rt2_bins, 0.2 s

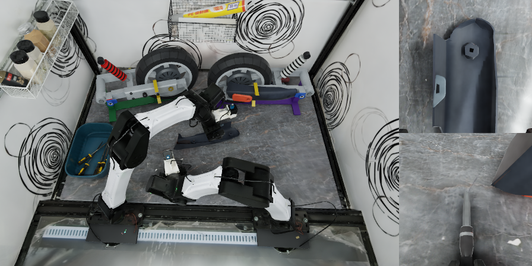R 196 112 22, 78 21 -59, 27 -96 2, 10. L 342 -64 93, 13 -37 -92, -95 -32 0, 87. Camera -130 -11 886, 49 2 -87, 3 -100 0

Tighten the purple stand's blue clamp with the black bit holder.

0 128 128 124 127 128 128 255 128 128 128 128 128 128 0
